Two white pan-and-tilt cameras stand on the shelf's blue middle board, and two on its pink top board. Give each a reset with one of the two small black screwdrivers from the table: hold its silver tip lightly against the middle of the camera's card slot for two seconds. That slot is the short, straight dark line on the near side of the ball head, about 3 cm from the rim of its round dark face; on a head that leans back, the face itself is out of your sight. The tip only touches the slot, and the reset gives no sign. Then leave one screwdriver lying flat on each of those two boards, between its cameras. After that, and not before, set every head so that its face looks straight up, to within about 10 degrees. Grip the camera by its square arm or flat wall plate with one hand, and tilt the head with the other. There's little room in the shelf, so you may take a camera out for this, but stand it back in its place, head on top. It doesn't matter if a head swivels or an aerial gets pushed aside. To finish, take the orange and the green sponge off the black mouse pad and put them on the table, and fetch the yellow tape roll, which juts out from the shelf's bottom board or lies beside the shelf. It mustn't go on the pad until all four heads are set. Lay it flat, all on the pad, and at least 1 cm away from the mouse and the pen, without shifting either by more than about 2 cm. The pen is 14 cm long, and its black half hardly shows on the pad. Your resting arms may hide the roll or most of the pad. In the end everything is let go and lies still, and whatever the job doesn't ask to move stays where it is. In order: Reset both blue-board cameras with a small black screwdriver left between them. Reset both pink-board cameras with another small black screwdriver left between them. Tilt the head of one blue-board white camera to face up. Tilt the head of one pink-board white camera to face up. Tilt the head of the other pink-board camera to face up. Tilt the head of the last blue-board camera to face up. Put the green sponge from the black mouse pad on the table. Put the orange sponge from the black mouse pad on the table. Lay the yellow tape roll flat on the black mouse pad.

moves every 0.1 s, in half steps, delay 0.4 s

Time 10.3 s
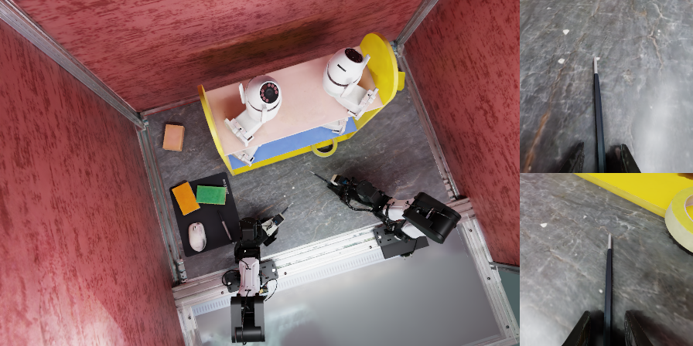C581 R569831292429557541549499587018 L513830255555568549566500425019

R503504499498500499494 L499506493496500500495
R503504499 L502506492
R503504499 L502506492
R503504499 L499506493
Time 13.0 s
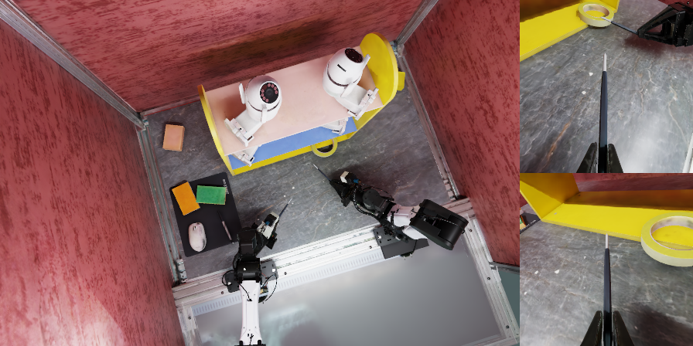C581 R566819293426539555565522572007 L514807257556553564581481445006

R460368533485554589494 L506238557540442442495
R465374529483554588494 L507232556541442436495
R467380528482552586494 L510234557543440428495
R469390524479552582494 L510236562542440420495
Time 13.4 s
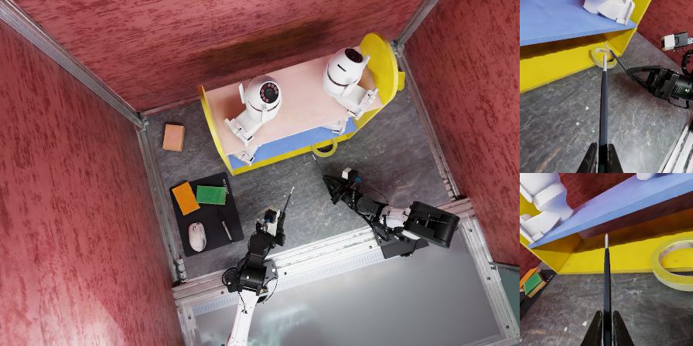C581 R557806296430519569568549555006 L518783262548543576587468463006

R463398519481544576494 L508254567542438416495
R455404512480536568494 L506264571542436411495
R465414524484528557494 L501284571540436410495
R474418536488522548494 L498298572540436410495
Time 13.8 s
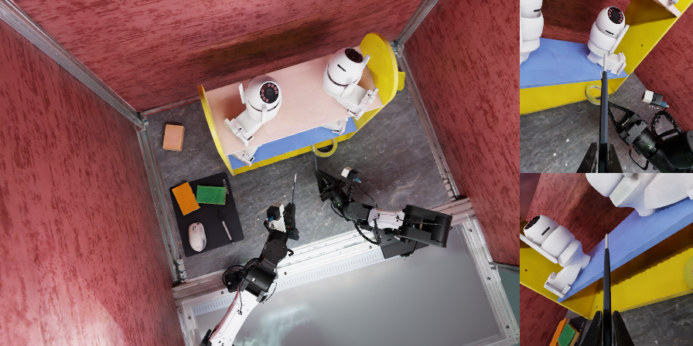C581 R547791298443502582555575537006 L523757268537531588586454480006

R495436545492516532494 L498316572538438411495
R504448548495512522494 L496322568538438411495
R513460548499510515494 L505326568538448416495
R513456541501508514494 L514332568537456422495
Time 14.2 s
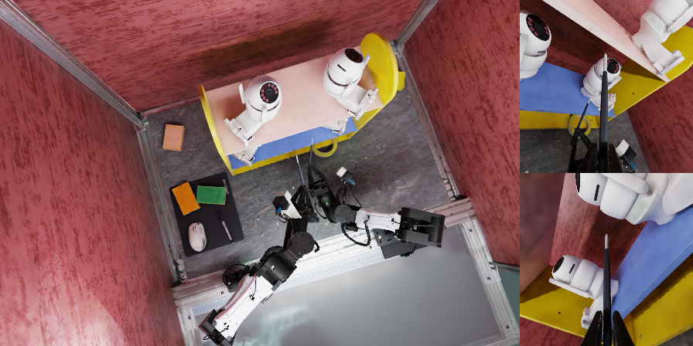C581 R538778301457494590534591522006 L530738281516521597577436501006

R504452522503504515494 L502350560533468434495
R498454508503500515494 L485364553532476444495
R495456502503498515494 L464388538527484458495
R496456500503498515494 L450400530525488466495
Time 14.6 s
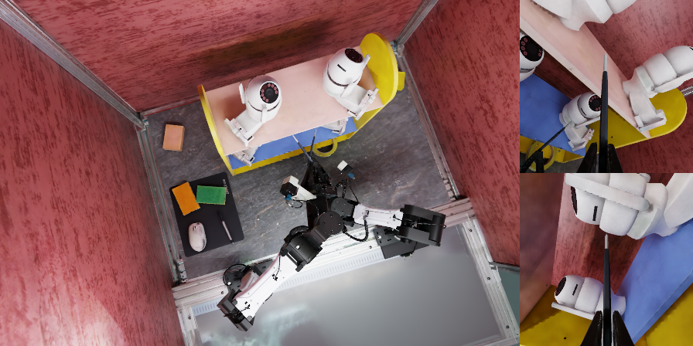C581 R539775308464494593529594517006 L534723296491513599555418515006

R497456501504498514494 L451414520524492472495
R497456501504500514494 L461420513525496475495
R499458502504500514494 L477428506525500479495
R502464501503500511494 L489430499525502479495
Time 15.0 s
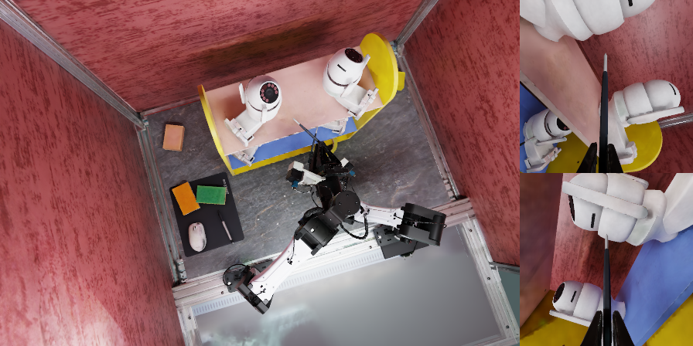C581 R540774310465495594529594516006 L535712306480509598538409517006

R504474500503500508494 L496428495525504479495
R504486500 L497428494525504479495
R502494501 L497428494525504479495
L495428493525504479495
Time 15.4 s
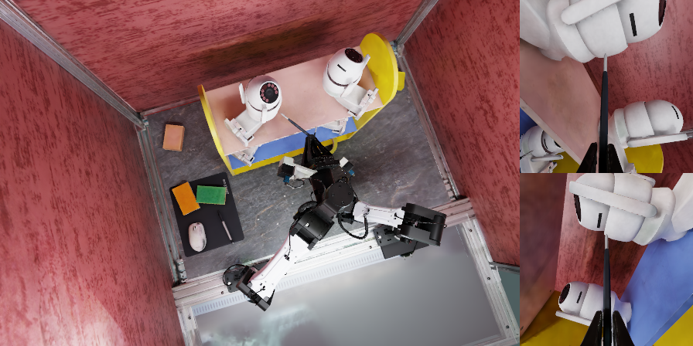C581 R539771310465493593526595517006 L529710309476510596535408518006

L495434493524502481495
L496446495520502483495
L497460496516500486495
L497470496514500491495
